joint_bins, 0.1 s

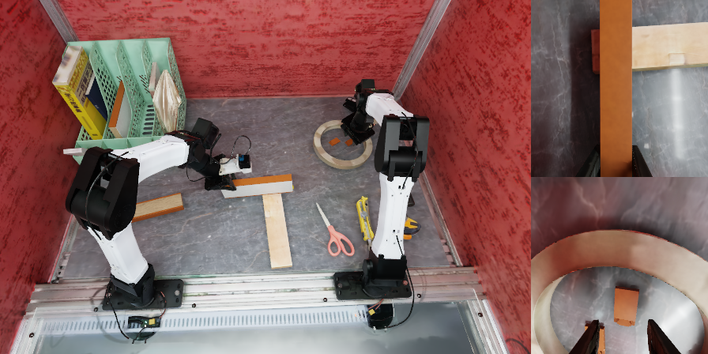R joints -5 135 109 -52 -1 55, 503 -347 30, 21 -2 -98, -84 -52 -17, 37. L joints -25 104 67 -38 29 60, 302 72 73, -1 -53 -85, -100 0 1, 22. Camera -164 -1 848, 53 -3 -85, -4 -100 1

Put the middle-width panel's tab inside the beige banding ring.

128 126 129 127 129 128 107 128 128 128 128 128 128 0
